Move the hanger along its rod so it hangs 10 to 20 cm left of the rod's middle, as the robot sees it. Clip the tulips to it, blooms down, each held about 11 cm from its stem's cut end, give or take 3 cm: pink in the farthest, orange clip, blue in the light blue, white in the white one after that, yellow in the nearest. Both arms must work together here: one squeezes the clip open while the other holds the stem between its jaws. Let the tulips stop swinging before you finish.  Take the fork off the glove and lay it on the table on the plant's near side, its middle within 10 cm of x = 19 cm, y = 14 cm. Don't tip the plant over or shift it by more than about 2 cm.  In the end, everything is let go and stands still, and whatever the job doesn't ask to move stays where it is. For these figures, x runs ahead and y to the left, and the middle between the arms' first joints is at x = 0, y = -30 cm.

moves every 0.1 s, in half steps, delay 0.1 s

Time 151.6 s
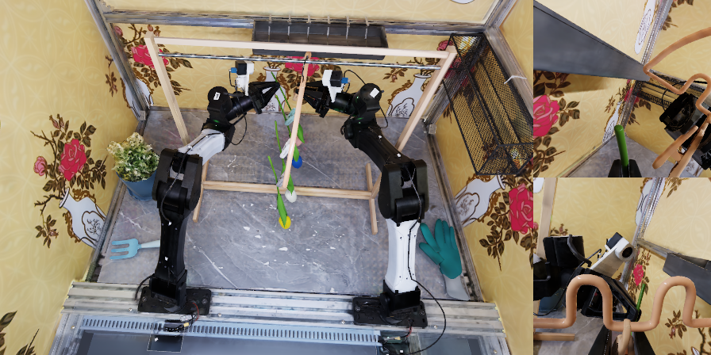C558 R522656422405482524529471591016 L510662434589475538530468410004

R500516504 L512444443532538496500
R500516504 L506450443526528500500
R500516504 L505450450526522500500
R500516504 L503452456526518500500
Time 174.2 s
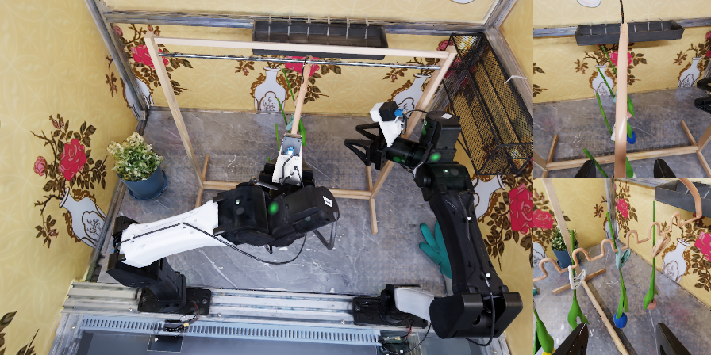C558 R552649374423526559561501579053 L513634345516527595599500483043

hold
hold
hold
hold
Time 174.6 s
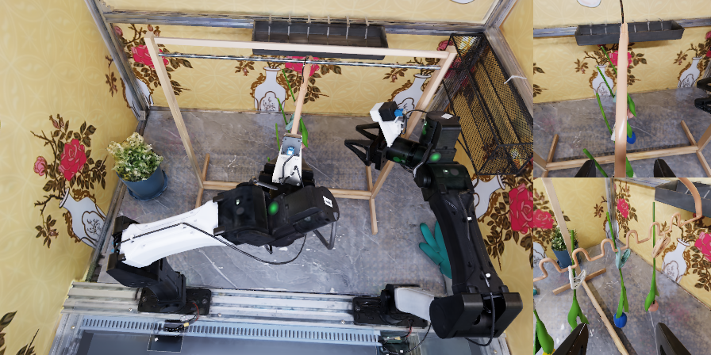C558 R552649374423526559561501579053 L513634345516527595599500483043

hold
hold
hold
hold
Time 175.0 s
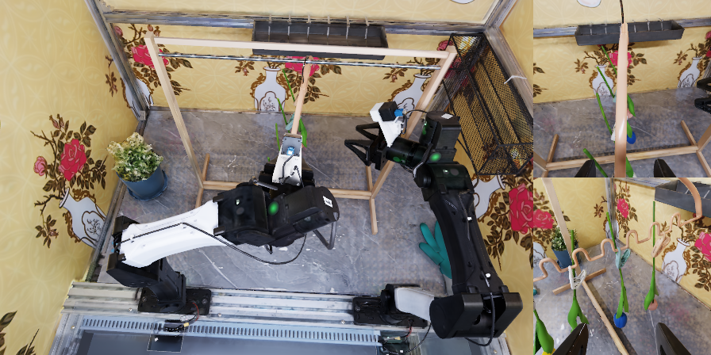C558 R552649374423526559561501579053 L513634345516527595599500483043

hold
hold
hold
hold
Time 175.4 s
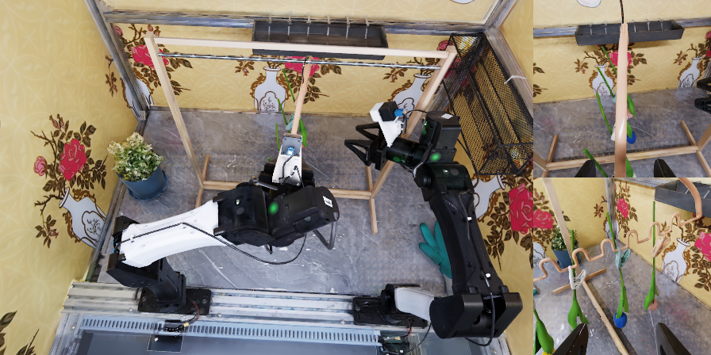C558 R552649374423526559561501579053 L513634345516527595599500483043

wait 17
L503506520502502500500
L506512536502504498500
L508510536
L512498535502508496494
L516494529502510496494
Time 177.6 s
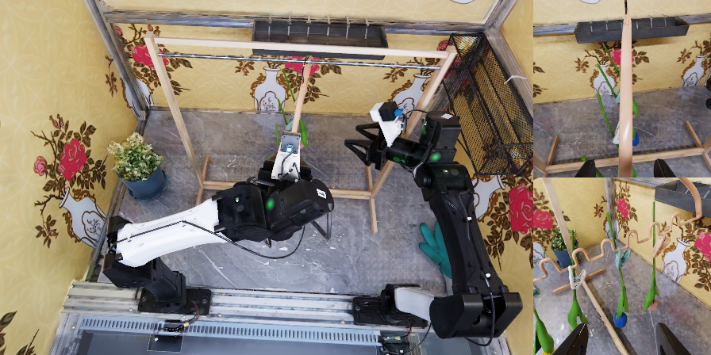C558 R552649374423526559561501579053 L512637350516527595599500483042

L514498527502508498493
L512496523502508498500
L511496517502508498500
L509496517502506500500
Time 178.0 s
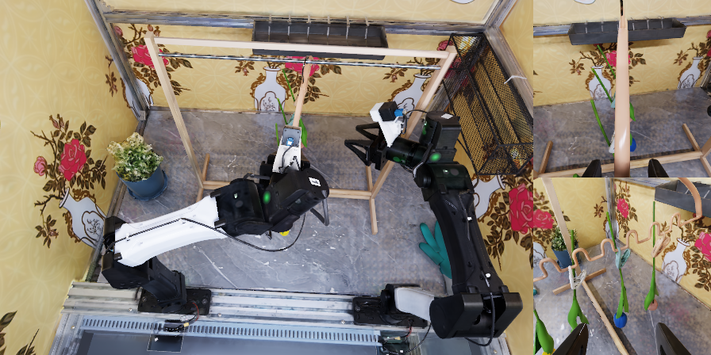C558 R552649374423526559561501579053 L514638354519527595598500481035

L509494517
L507496520
L507498518
L507500514
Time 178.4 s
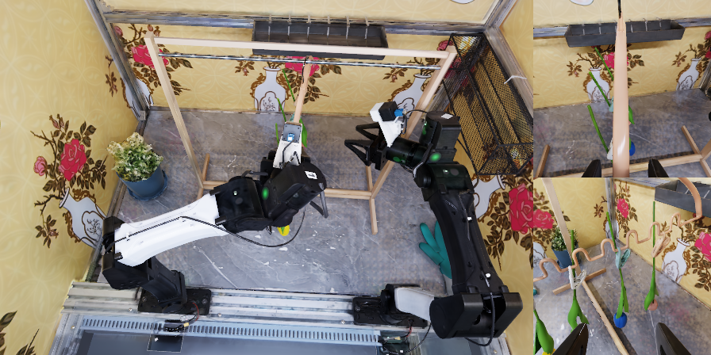C558 R552649374423526559561501579053 L514638356520526594598499480035

L507498508
L506498504500502500494
L504500504500502500494
L504500504500502500488
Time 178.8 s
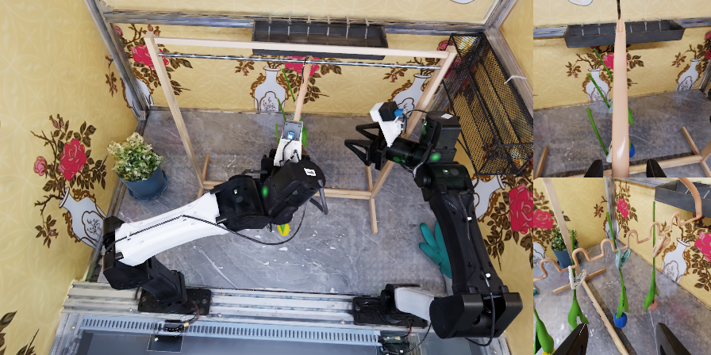C558 R552649374423526559561501579053 L514638357520526594598499479031

L504500504500502500488
L502500504500502500488
L502500502500500502489
L502502502500500502491
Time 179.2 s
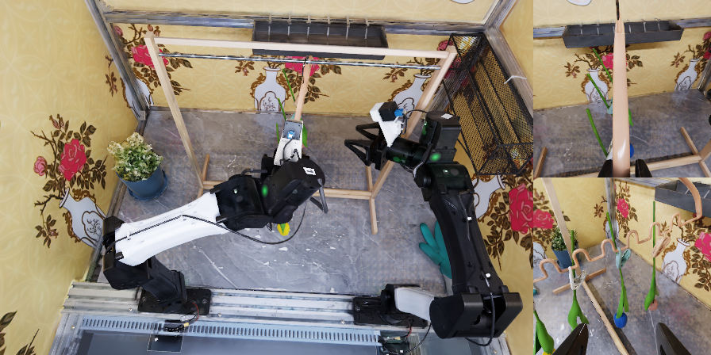C558 R552649374423526559561501579053 L515638357521526594598499479014

L502500500500500500494
L502500500500500500495
L502500500500500500495
L502500500500500500504
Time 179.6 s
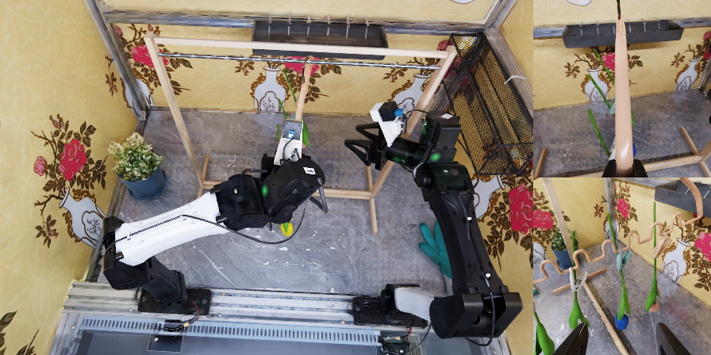C558 R552649374423526559561501579053 L515638357521526594598499479011

hold
hold
hold
hold
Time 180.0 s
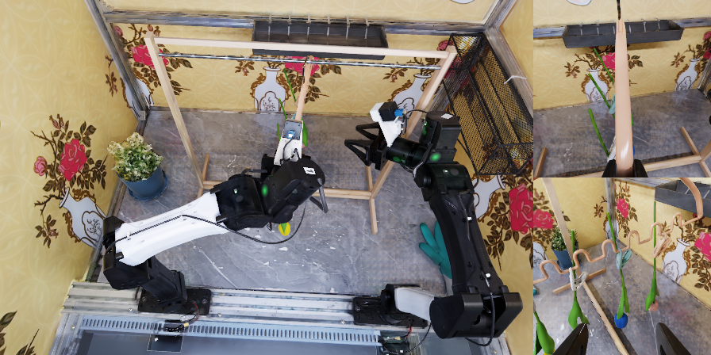C558 R552649374423526559561501579053 L515638357521526594598499479011

L498498500
L494496500
L482496501
L470496502
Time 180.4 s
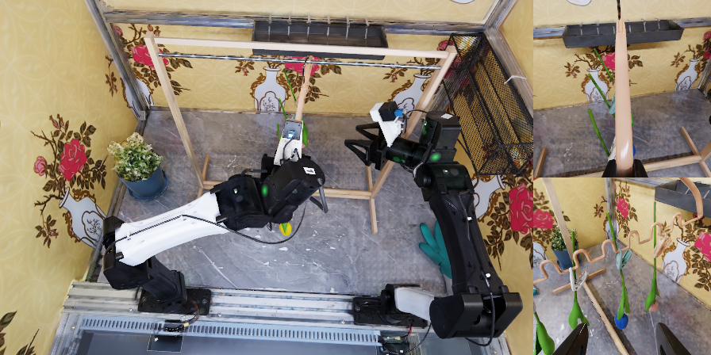C558 R552649374423526559561501579053 L515638357521526594598499479011

L450498503
L434498502
L418498503
L410496504
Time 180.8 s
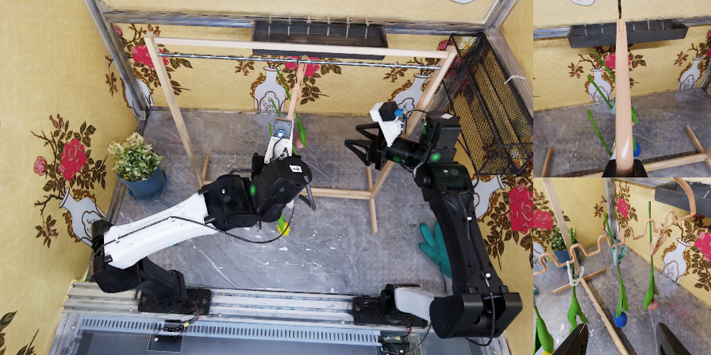C558 R552649374423526559561501579053 L509638358521526594598500478011

L406496504
L404496502
L426496501
L432496500
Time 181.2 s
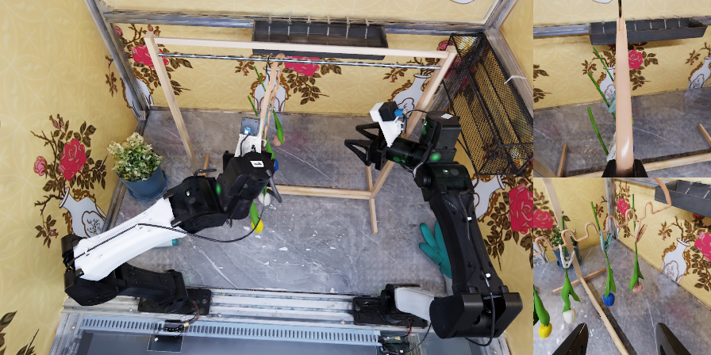C558 R552649374423526559561501579053 L494638359520527594598499479011

L440496500
L448496499502502500500
L452494499
L462494498
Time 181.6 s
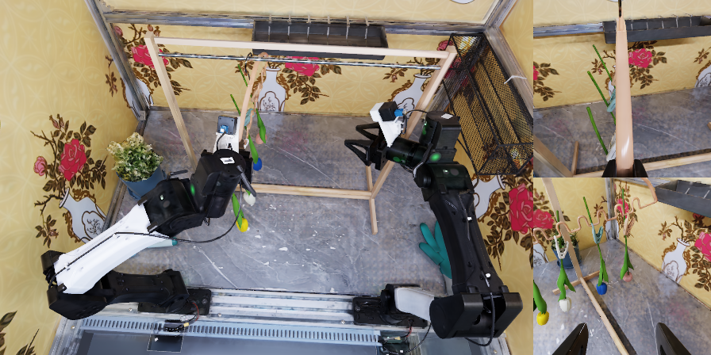C558 R552649374423526559561501579053 L484638360520527594598500480011

L464494498
L470494498
L474496498
L478496497
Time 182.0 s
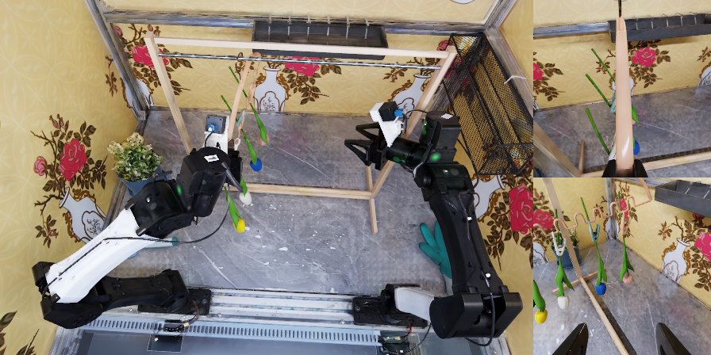C558 R552649374423526559561501579053 L479638360520528594598501479011

L478496497
L478496499
L480498499
L480498499
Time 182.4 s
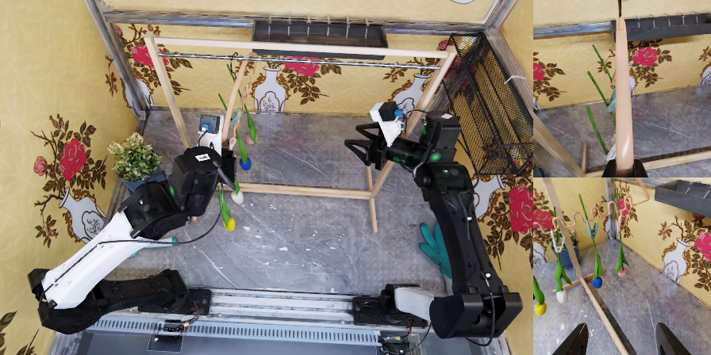C558 R552649374423526559561501579053 L476638360520528594598501479011

L486498497
L490498499
L494498498
L494498498
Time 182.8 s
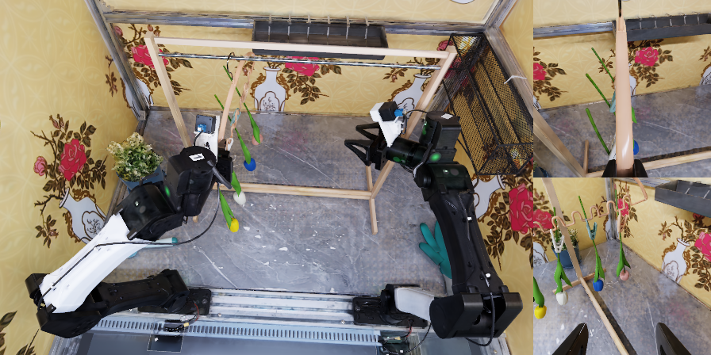C558 R552649374423526559561501579053 L475638360521527594598501478011

L494498498
L494498498
L496498498
L496498498
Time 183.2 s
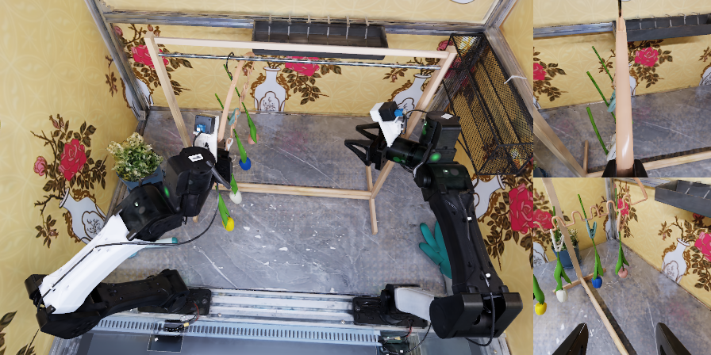C558 R552649374423526559561501579053 L475638360521527594598500478011

hold
L498498500502500498535
L500498500502500498535
L500498500500500498521
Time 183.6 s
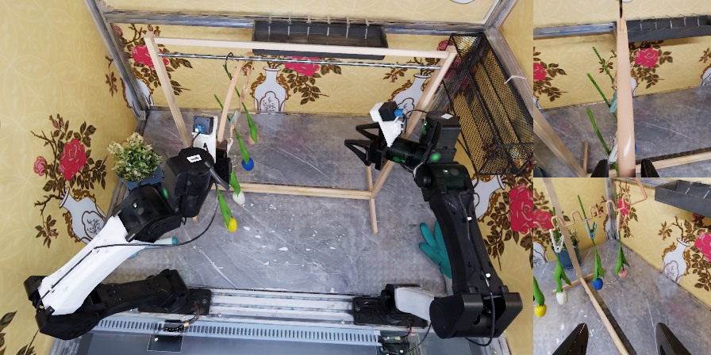C558 R552649374423526559561501579053 L474638360521526594598500478034

hold
L504502502
hold
L496494472
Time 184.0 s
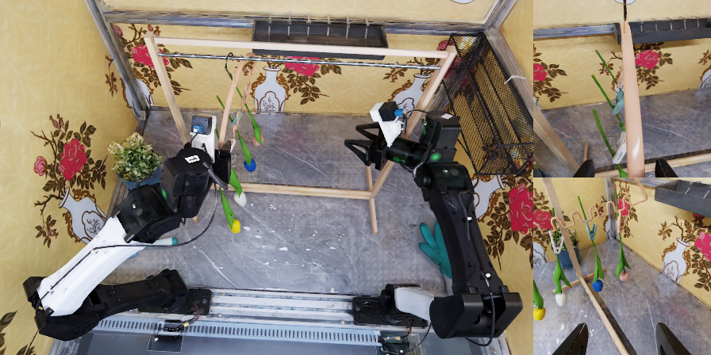C558 R552649374423526559561501579053 L474638360521526594598499479045

L491488450
L484482435
L473480454
L465486462500490502500
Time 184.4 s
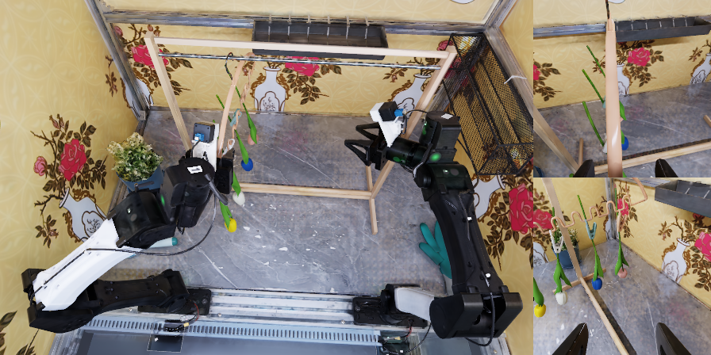C558 R552649374423526559561501579053 L476637353525526593597498474045

L468494470498490504500
L474494466498492504500
L474494472500492504500
L475496478500492504500
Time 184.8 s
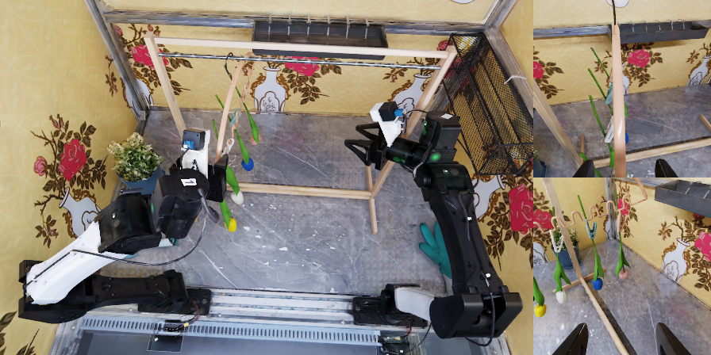C558 R552649374423526559561501579053 L473634347525526593597497475045

L477498481500492504500
L479498483500492504500
L481496483500492504500
L481498483500492506500
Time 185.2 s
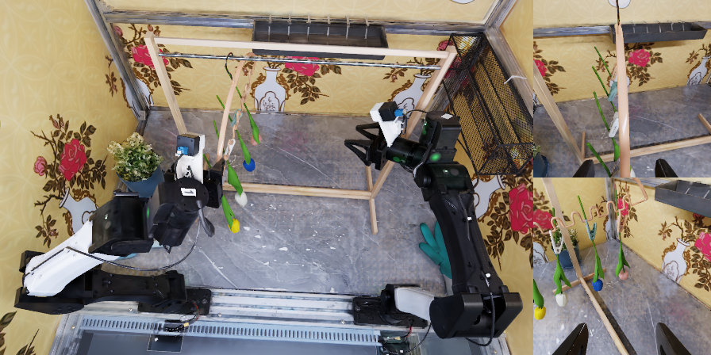C558 R552649374423526559561501579053 L472633344524526594597496476045

L483500489500492506500
L482502495501494508500
L482502499502494506500
L486500501502496506500
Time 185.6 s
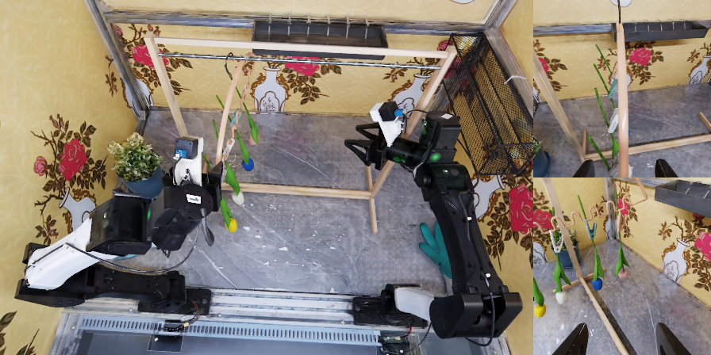C558 R552649374423526559561501579053 L471633342523526594597496477045

L488498501502496504500
L488498499502496504500
L490498499
L492498499
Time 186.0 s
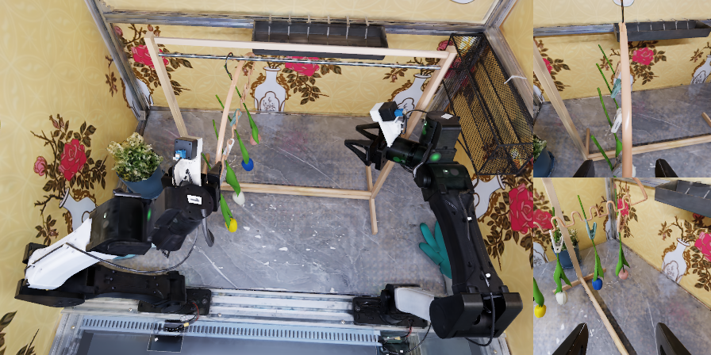C558 R552649374423526559561501579053 L470633342521526594598498478045

L496498500
hold
hold
hold
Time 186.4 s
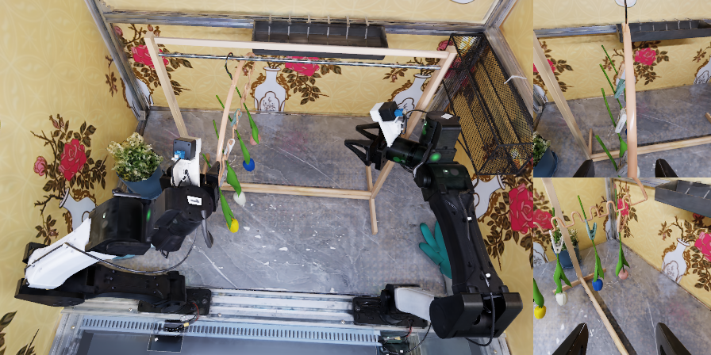C558 R552649374423526559561501579053 L470633342520526594598499479045

hold
hold
hold
hold
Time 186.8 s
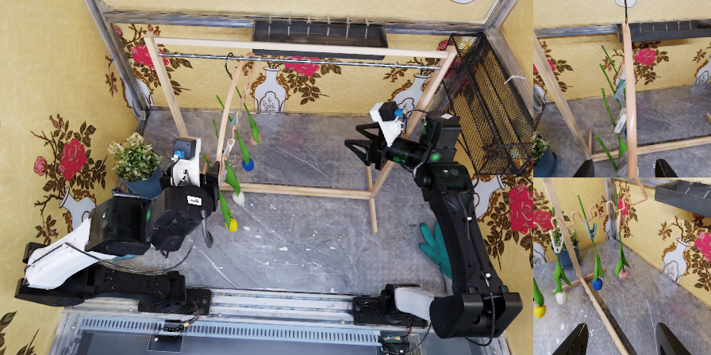C558 R552649374423526559561501579053 L470633342521526594598499479045

hold
hold
hold
hold
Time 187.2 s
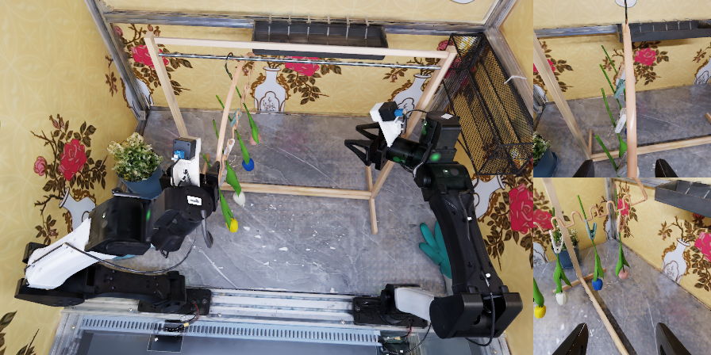C558 R552649374423526559561501579053 L470633342521526594598499479045

hold
hold
hold
hold
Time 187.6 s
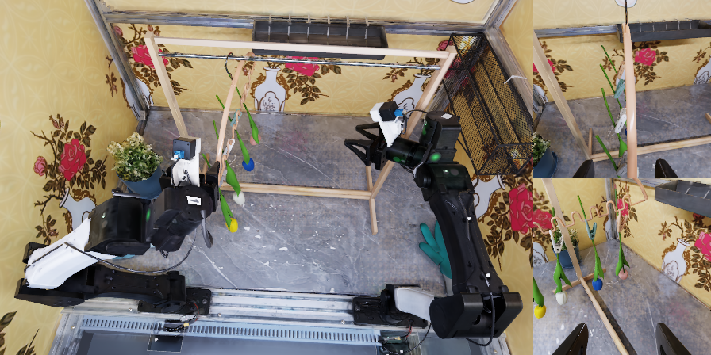C558 R552649374423526559561501579053 L469633342521526594598498479045

hold
hold
hold
hold
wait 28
done
